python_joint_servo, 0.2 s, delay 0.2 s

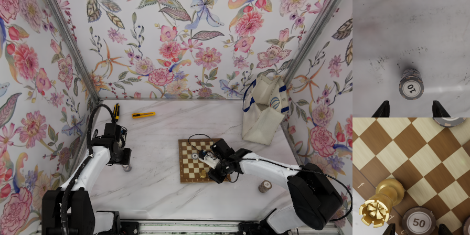R joints 34 88 47 -32 -4 -16, 237 -119 43, 19 22 -96, 79 -61 1, 49. L joints -1 76 51 -49 0 3, 274 299 106, 30 -2 -95, -6 -100 0, 49. Camera -123 54 888, 64 1 -77, 1 -100 0
right.servo_j([0.595, 1.539, 0.815, -0.567, -0.077, -0.286])
right.gripper.move(0.049)
left.servo_j([-0.014, 1.323, 0.894, -0.848, 0.002, 0.048])
left.gripper.move(0.049)

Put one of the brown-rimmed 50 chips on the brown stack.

right.servo_j([0.591, 1.571, 0.799, -0.512, -0.076, -0.290])
